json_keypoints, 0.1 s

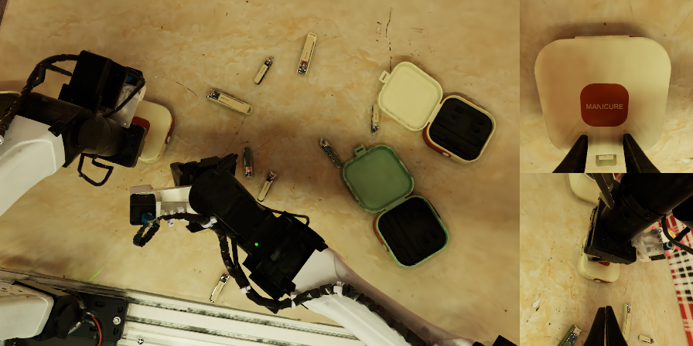R 249 138 138, 42 72 -55, 80 -2 59, 0. L 294 255 44, 15 -3 -99, -16 -99 0, 32. Camera 150 0 767, 18 3 -98, 16 -99 0
{"right": {"points": [198.4, 51.0, 203.8, 241.3, 138.0, 132.4, 257.4, 137.5, 144.3]}, "left": {"points": [276.8, 258.5, 162.8, 290.2, 229.7, 44.1, 298.3, 281.2, 44.0]}}

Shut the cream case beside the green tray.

{"right": {"points": [198.7, 51.7, 203.4, 241.5, 138.6, 131.9, 257.6, 138.1, 143.7]}, "left": {"points": [280.3, 258.8, 154.9, 294.7, 230.6, 36.2, 301.9, 282.2, 36.3]}}
